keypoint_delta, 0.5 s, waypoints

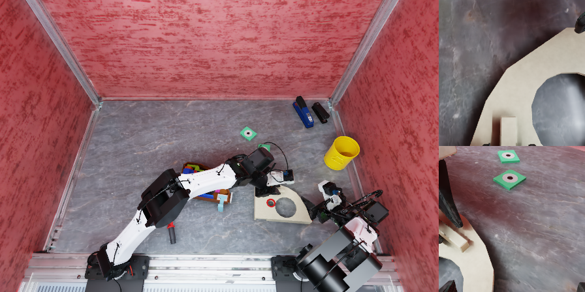R 324 825 309, -43 41 81, 86 -9 50, 80. L 208 868 342, 72 69 -7, -9 -1 -100, 27. Camera 924, -1 85 52, 100 1 0

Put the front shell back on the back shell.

R500500500504500502496500498 L502508500498503500498502509
